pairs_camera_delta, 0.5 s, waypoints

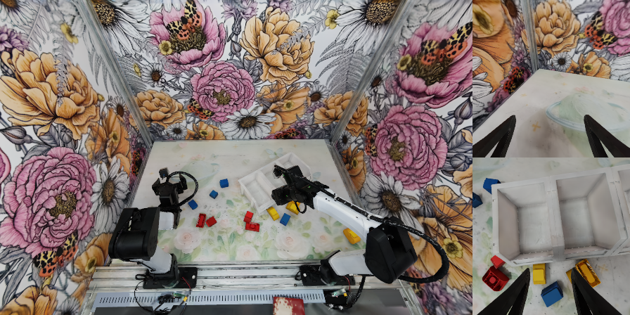R 192 165 879, -26 21 94, 90 -31 31, 58. L -314 95 917, -31 -59 75, 95 -24 20, 93. Camera 887, 0 -65 -76

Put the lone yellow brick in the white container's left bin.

R: position x=-22 y=+67 z=+8 rotation rx=-14.6 ry=+5.2 rz=-9.3 grip=-6
